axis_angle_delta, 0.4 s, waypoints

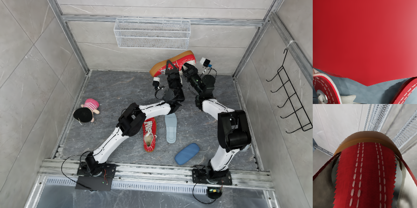R 487 -125 340, 76 60 25, 44 -18 -88, 20. L 488 -60 321, 88 29 37, -42 16 89, 86. Camera -174 -27 938, 56 3 -83, 6 -100 0

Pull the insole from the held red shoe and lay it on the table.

right position: 0.4 -0.4 -0.4; rotation: -0.11 0.75 -0.65 5.8; gripper: 2.2
left position: -0.2 -0.6 0.1; rotation: 0.34 -0.24 -0.91 1.4; gripper: 4.5
